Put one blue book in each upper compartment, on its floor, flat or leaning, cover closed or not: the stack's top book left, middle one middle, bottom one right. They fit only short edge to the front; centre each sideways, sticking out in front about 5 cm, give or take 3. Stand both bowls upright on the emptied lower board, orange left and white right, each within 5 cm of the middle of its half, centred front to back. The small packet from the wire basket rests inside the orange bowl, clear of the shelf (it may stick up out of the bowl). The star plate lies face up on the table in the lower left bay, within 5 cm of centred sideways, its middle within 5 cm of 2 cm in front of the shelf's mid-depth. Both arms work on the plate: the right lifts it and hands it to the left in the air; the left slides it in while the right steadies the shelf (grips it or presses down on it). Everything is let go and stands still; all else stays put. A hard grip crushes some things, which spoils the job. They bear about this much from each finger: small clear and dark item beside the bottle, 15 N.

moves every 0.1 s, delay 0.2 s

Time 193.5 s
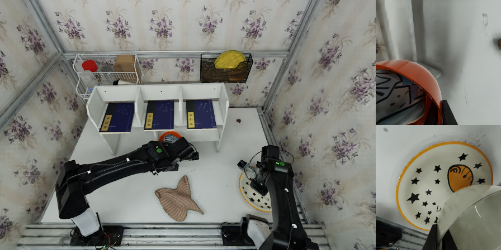C549 R579692329519597516568475569004 L482676360498578563506563422004

L502506528501502502496
L502506525
L502507522
L502508518
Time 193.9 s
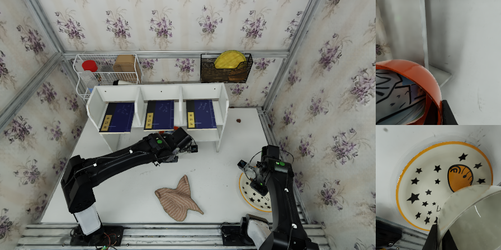C549 R579692329519597516568475569004 L481677368498578563504563422004

L502508516
L501507515
L501507515
L501507515
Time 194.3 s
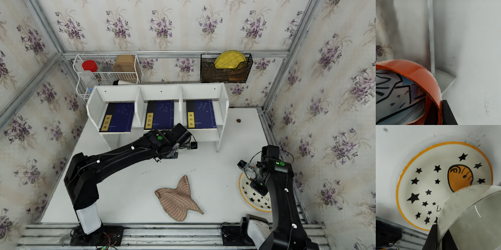C549 R579692329519597516568475569004 L481677373498578563503563422004

L501507516500500501496
L501507513
L502507510
L501507506
